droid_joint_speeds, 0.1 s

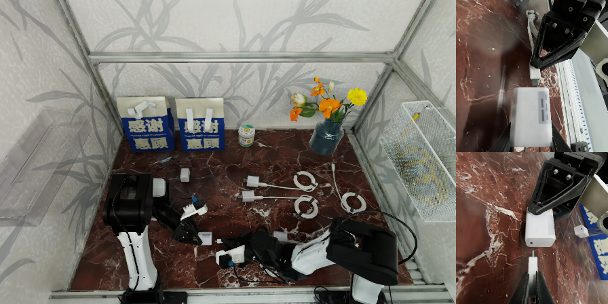R joints 67 106 31 50 4 -51, 177 89 45, 41 81 -42, 70 1 71, 8. L joints 2 117 57 -75 51 90, 187 178 43, -43 -79 -44, -70 -1 71, 34. Camera -111 84 875, 63 -1 -77, 0 -100 1

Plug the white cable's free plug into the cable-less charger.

[0.01, -0.01, 0.03, -0.06, 0.03, 0.00, 1.00, 0.00, 0.00, 0.00, 0.00, 0.00, 0.00, 1.00]
